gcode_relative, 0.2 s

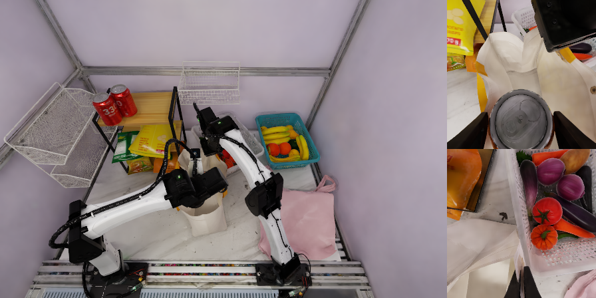R 428 -34 208, 37 12 -92, 38 -93 3, 3. L 273 17 254, 76 10 -64, 7 -100 -7, 66. Camera -108 -78 883, 63 0 -78, 0 -100 1

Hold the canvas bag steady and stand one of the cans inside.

T1 G91 G1 X0.0 Y0.0 Z0.0 A0.0 B0.0 C0.0 S0.0
T2 G91 G1 X6.0 Y-5.1 Z-47.1 A0.1 B0.1 C0.2 S59.4
